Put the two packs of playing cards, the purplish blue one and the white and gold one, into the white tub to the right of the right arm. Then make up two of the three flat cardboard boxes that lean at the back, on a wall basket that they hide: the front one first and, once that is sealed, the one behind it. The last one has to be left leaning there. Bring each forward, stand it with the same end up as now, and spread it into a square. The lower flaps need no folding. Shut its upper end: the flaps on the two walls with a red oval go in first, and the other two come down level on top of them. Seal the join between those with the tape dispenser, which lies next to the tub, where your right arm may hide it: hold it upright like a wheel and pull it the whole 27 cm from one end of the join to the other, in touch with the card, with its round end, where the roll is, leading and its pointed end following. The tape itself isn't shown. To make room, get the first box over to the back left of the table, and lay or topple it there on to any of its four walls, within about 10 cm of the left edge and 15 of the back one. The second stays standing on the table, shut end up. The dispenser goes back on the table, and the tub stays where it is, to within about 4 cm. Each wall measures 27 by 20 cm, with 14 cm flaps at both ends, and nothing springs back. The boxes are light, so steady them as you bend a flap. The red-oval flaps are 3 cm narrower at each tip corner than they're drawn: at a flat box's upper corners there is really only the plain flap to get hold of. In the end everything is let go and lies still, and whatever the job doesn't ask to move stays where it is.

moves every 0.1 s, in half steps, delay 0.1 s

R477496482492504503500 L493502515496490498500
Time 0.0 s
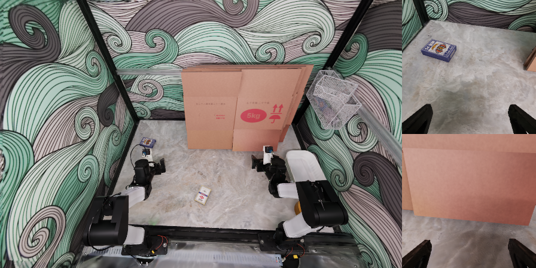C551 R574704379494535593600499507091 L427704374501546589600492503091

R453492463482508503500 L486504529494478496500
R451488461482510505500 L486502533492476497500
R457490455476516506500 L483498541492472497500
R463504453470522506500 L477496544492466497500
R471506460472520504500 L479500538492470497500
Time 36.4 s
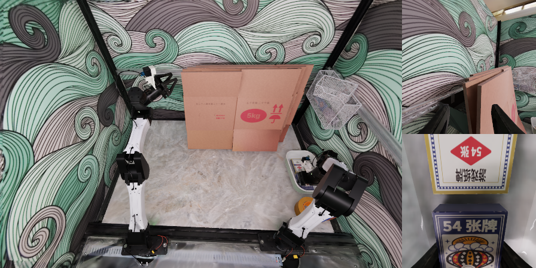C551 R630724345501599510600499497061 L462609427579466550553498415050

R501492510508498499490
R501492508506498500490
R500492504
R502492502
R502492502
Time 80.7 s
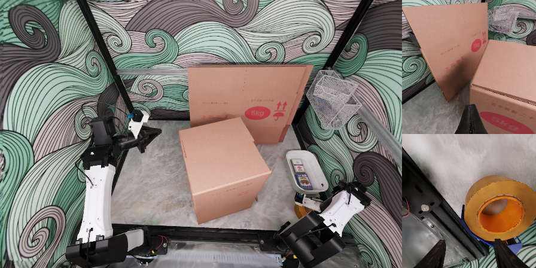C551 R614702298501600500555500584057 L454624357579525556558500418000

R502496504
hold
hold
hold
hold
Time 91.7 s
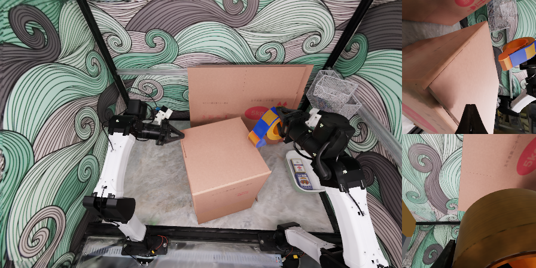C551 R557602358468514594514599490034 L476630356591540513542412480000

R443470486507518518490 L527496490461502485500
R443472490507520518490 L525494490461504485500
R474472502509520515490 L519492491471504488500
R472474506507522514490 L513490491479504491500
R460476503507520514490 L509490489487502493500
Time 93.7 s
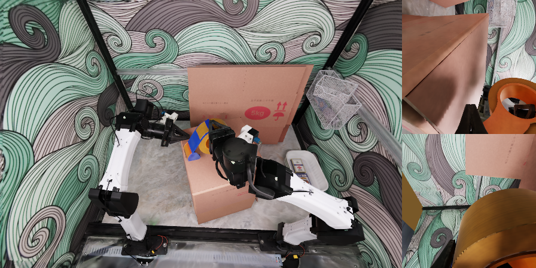C551 R500600342469508595503600492034 L481630354594535503535406501000

R439506488500510504490
R429508483500510504490
R439510486500508502490
R447518492500508500490
R462518495500510500490
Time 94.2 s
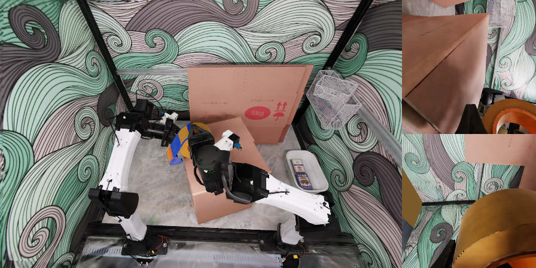C551 R487601339470508595502600492034 L481630354594535503535406501000

R464512495500508502490
R465512492500508502490
R470512494500506502490
R476514496500506500490
R478514498500506500490
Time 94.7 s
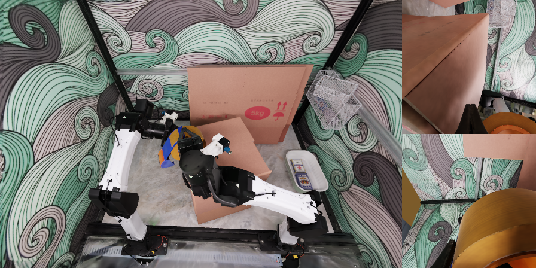C551 R480602337471508595501600492034 L481630354594535503535406501000

R480512497500506500490
R478510496500506500490
R478512496500506500490
R482512497500506500490
R488516499500506498490
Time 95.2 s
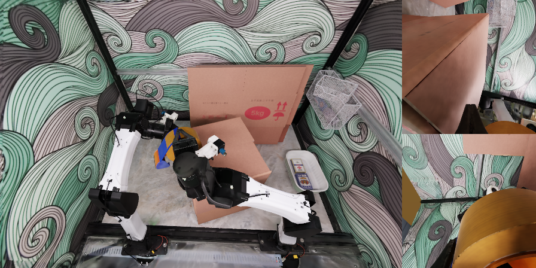C551 R477603336471507595500600493034 L481630354594535503535406501000

R492514501500506498490
R494512500500506498490
R494512500
R494512500
R494510500
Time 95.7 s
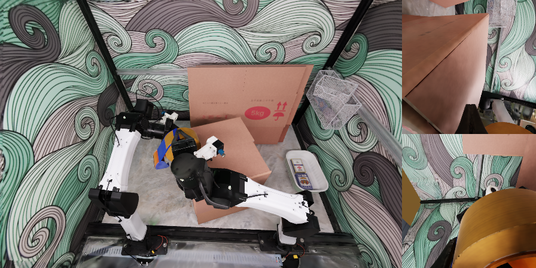C551 R476603336472507596500600493034 L481630354594535503535406501000

R496508500
hold
hold
hold
hold
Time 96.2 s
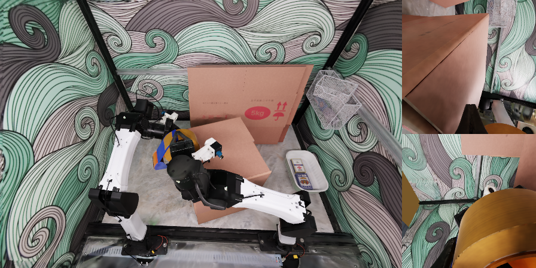C551 R475605336474507596501600493034 L481630354594535503535406501000

hold
R502516500 L500518502
R500536500 L500538502500502500500
R500552500 L500556500
R506550498 L500556498502504500500
R510532499 L500536496506504502500
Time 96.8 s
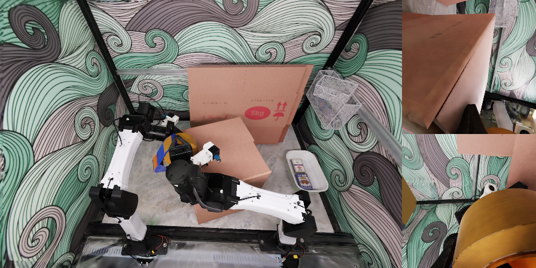C551 R474610336474507596500600493034 L481635355594533502533406501000

R504532500 L498536498
R517534507497500488490 L498538498492500507500
R533534512497498486490 L498538498490500507500
R555536516497498486490 L498538498488500507500
R574536521497498482490 L498538498489498509500
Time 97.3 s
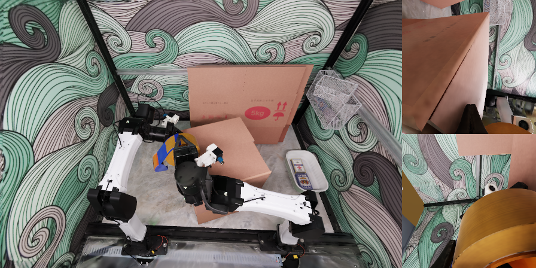C551 R477609336472504596491599494034 L481635355595530502530405494000

R590536528498502476490 L496536498489498509500
R601538533498506472490 L496534498489496511500
R597542533498506470490 L496536498487496511500
R589542534498502470490 L494536498487496511500
R586540532498500472490 L494536498487496513500
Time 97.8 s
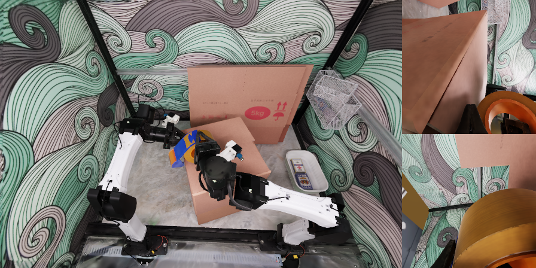C551 R493609340472503596488599493034 L482634355596528501528404493000

R586540530498500472490 L494536498485496513500
R586542530498502472490 L494536498485496513500
R582542528496500472490 L494536498485496513500
R580542526496498474490 L494536498485496513500
R578544527496498474490 L494536498485496513500
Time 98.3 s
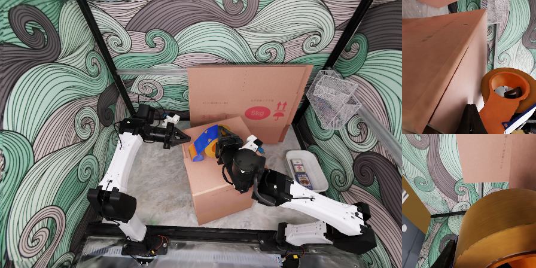C551 R511609345473503596489599495034 L482634355596528501528404492000

R576542523496496476490 L494536498485496513500
R574542523494496476490 L494536498485496513500
R574542523494496476490 L494536500485496513500
R572544523494494476490 L494536500485496513500
R570544521494492478490 L494536500485496513500
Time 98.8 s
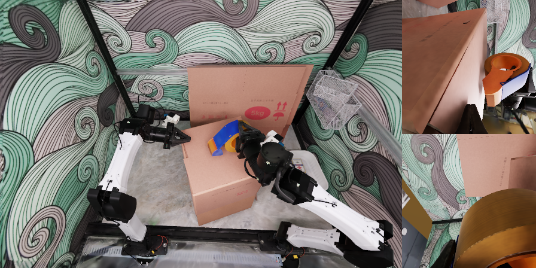C551 R528609350476502597491599496034 L482634355596528501528404492000

R568544519492492478490 L494536500485494513500
R564544520492492478490 L494536500485494513500
R560546520492490478490 L494536500485494513500
R558544520493488480490 L492536501485494513500
R558544520491488483490 L492536503485494513500
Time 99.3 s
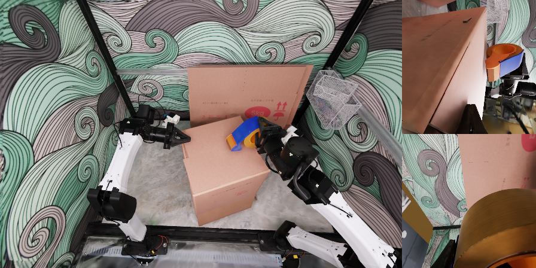C551 R546609355478501597493600497034 L482634354596528501528404492000

R558540520491488483490 L492536503485494513500
R554538520491486485490 L492536503485494513500
R556536520491486485490 L492536503485494513500
R558534520491486485490 L492536503487494513500
R560530520493488482490 L492536505487494513500
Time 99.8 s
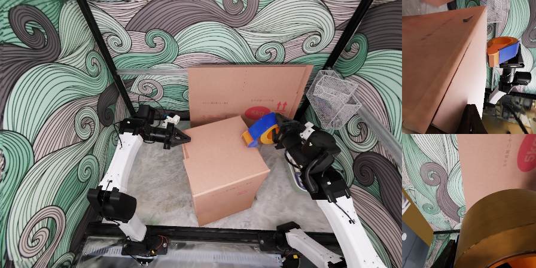C551 R561610359477502597493600496034 L482634354596528500528404493000

R562526522493488484490 L492536505487494513500
R558508524493488486490 L492516505487494515500
R554486522495486490490 L492498505487492515500
R539472515499484492490 L492488503487492513500
R516484501502482478490 L494466502492492507500
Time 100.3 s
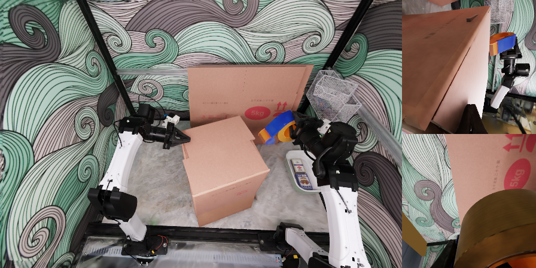C551 R580613365482511598496599488034 L482635354595532501532405496000

R499508492501484462490 L494446502496492502500
R495536490496486450490 L498448502
R504548494494492444490 L500454498502498494500
R510556495492492440490 L502468494499500492500
R516562497490494439490 L504470498501502490500
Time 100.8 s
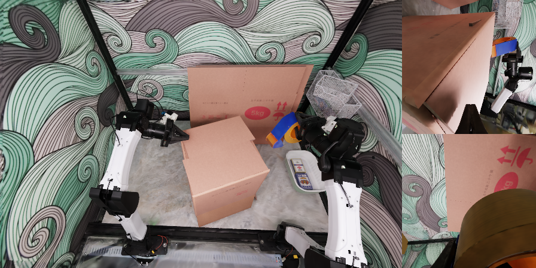C551 R583617365482519596517597484034 L480632355592539504539408502000

R514550497493496454490 L504470498503502490500
R514548497493496456490 L504468500505502488500
R514544497493494458490 L504470498505502488500
R514540495493494460490 L504474498505502490500
R510530497496494470490 L504478498505502492500
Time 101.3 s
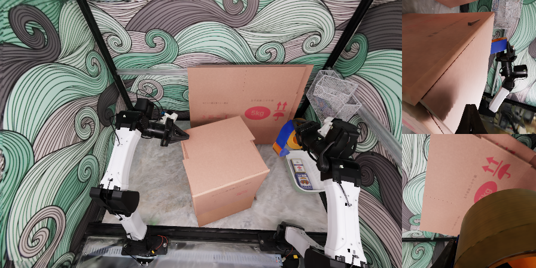C551 R586625365487531594541588477034 L481630355593538503537407504000

R508528497496494472490 L502484498506502494500
R506526498496494476490 L500490498
R506524498496494476490 L500496498
R506526498496494478490
R506526498496492478490
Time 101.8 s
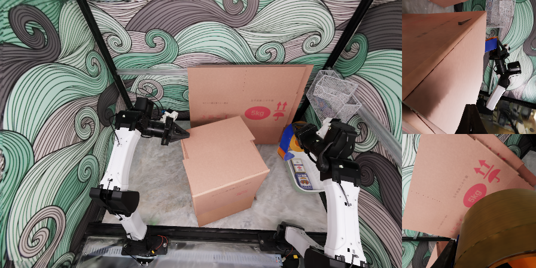C551 R587630364491536593553581474034 L481628355594534503534406501000

R506526498496492478490
R504520498499494482490
R502514500499494486490
R500508502501494490490
R498504502504494494490
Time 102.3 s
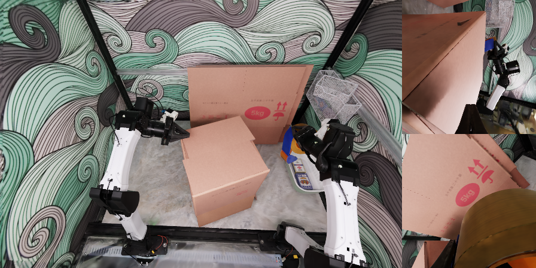C551 R588633363493540591560575472034 L481628355594534503534406501000

R498502502504494494490
R498502502504494496490
R498500502504496496490
R498496502506496498490
R496492502506496500490
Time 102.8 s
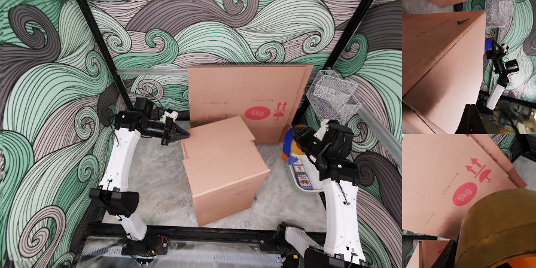C551 R589635363493542591562573471034 L481628354594534503534406501000

R496488500506498500490
R496488498
R496490498
R498494498
hold
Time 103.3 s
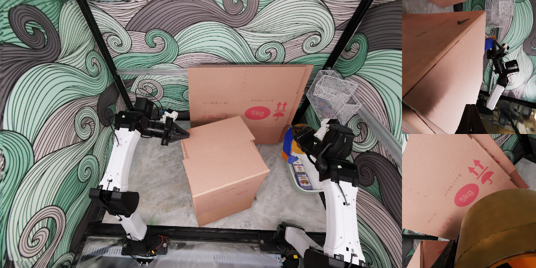C551 R589634363493539592562574473034 L481628354594534503534406501000

hold
hold
R506520496493496486490 L492502497514500505500
R513538491486494471490 L483500491531500510500
R517556485479490457490 L477500486545500513500
R523572480473490452490 L471494486553500514500
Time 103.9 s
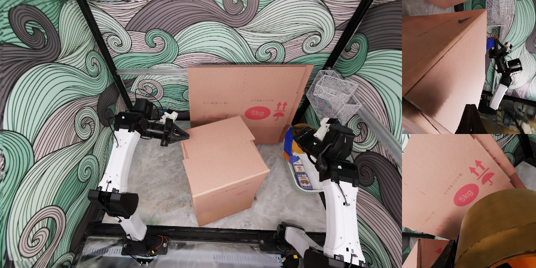C551 R589634363493540591568569475034 L480629353593536504536407495000

R526580476468490448490 L469494490557500516500
R528580474466490446490 L470498498557500516500
R528578470464488446490 L472502500557500516500
R530578468464486446490 L470502500557498516500
R528580466462484449490 L472498500559498516500
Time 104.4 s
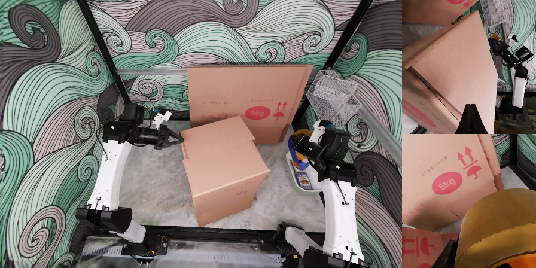C551 R592644360499553585587543475034 L475628348590540516543416466000

R528582464460482449490 L470496502559498518500
R527580460458480451490 L470494504561500518500
R527578458458480451490 L470494506559500518500
R527576456459478453490 L470496504559500518500
R525576454457476453490 L472496502559500516500
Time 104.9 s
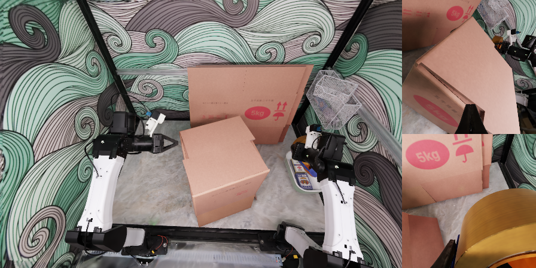C551 R595654355506565576598512483034 L470628345587540529549436441000

R525574452455474455490 L472494502559500516500
R524572448455474455490 L472490504561500516500
R526574444451472459490 L472488504561500518500
R528576438449472462490 L470490504561500518500
R533580427447472464490 L472492500559498518500
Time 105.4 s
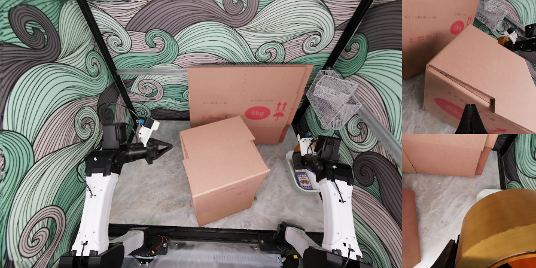C551 R598662349512575565599484500034 L465628342584536542553463424000

R534584419444470468490 L472496496559498516500
R534584409442472474490 L476512478555496510500
R531578406444472478490 L481524461549494507500
R522568416451476483490 L489522461540496503500
R514562417453476489490 L495518458532496498500
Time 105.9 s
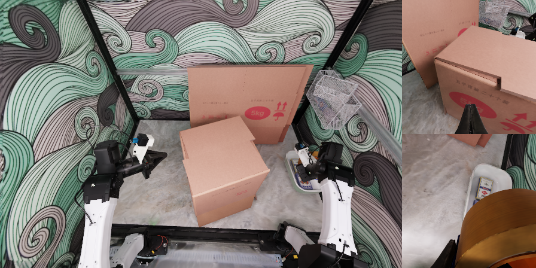C551 R605673339517586548593470521034 L460634335579528554558491419000

R508556415453474493490 L497522458526494494500
R508556411454476495490 L497538454517492491500
R499546426460480499490 L498520470511494491500
R494550414458476501490 L497498490508498493500
R493554402454472503490 L498486506
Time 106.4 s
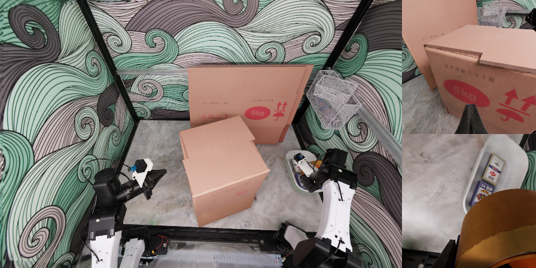C551 R609680329518592535587469538034 L460642324577519561561502421000

R491552406456476505490 L499488508
R481554401453472511490 L499492508
R474554396451468516490 L499492508
R473548406455472515490 L499494508
R469558404457472519490 L498496506
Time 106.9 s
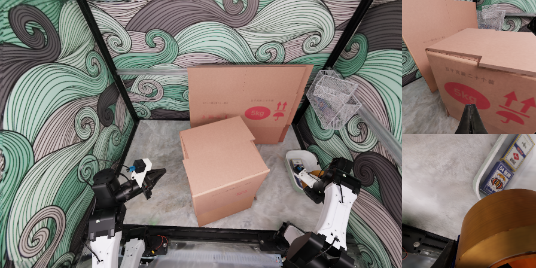C551 R611688318514597522581476554034 L460641324578517561561502421000

R465566406459470521490 L500496504
R465570408461472521490 L500496500
R469578424465478521490
R476580442473482516490
R480582451477488514490
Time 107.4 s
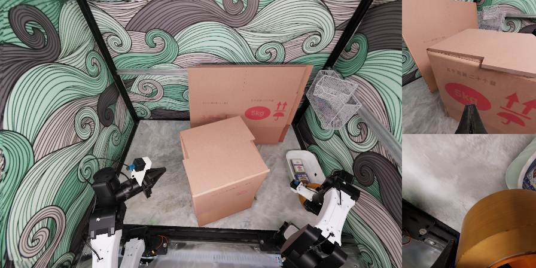C551 R610700307507599509573489568034 L459640325578517561561501421000

R481560459481492513490
R483550465483494511490
R484544469483496511490
R480548467483498513490
R475546464481500515490
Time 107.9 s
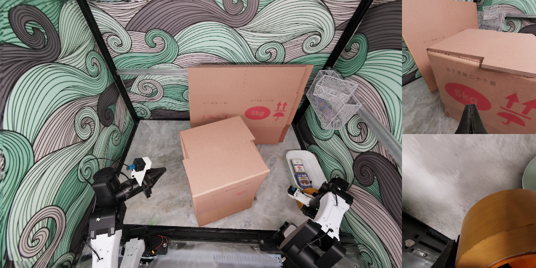C551 R612710306508599509569488571034 L459640325578517561561501421000

R471546460479502518490
R463548455475502522490
R458548449474502524490
R454548445472502524490
R450552443470502526490
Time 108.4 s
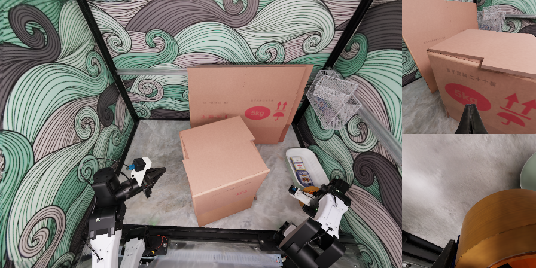C551 R615713309513598514568481571034 L459640325578516561561501421000

R452542447474502524490
R463522459479502518490
R467514464481502515490
R467512462481502517490
R463514461479502518490
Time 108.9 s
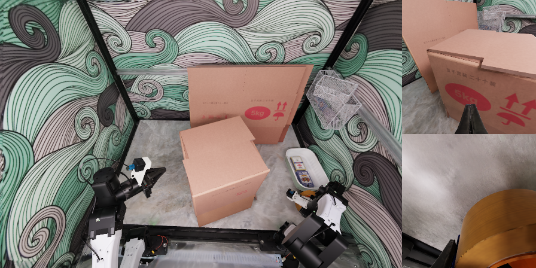C551 R613718306509599509569487571034 L459640325578516561561501421000

R463514461479502520490
R463514461479502520490
R465512462481502517490
R468508466485500515490
R472504472489500513490
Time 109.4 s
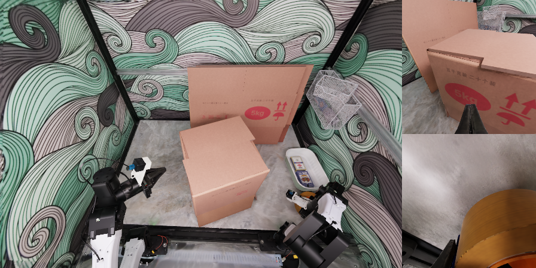C551 R612719305506600505569492571034 L459640325578517561561501421000

R478502479491500509490
R485500487494500506490
R492500495
R496500498
hold
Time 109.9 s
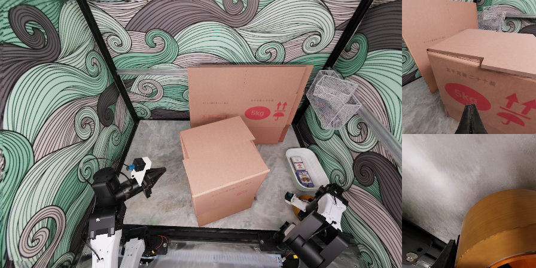C551 R609719301501600501570499571034 L459640325578517561561501421000

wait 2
R500506502
R500512502
R502516502
R504518506
R507518508
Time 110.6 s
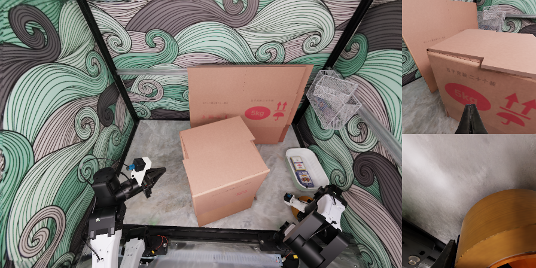C551 R608721301500600500570500571034 L459640325578517561561501421000

R509514509
R507514508502500498523
R504514506502500498523
R504512506502500498520
R500508500
